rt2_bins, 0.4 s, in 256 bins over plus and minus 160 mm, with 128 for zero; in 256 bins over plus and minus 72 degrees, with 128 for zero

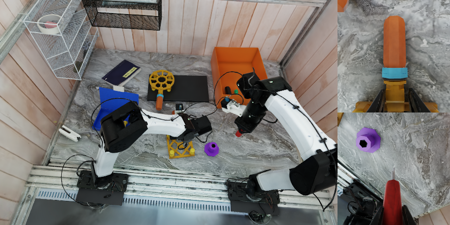R 195 -233 184, -2 -1 -100, 77 -64 -1, 23. L 254 9 32, 54 14 -83, 20 -98 -3, 28. Camera -186 33 894, 52 3 -85, 7 -100 1

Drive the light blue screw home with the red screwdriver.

0 126 136 125 128 128 128 205 149 132 143 118 165 127 174
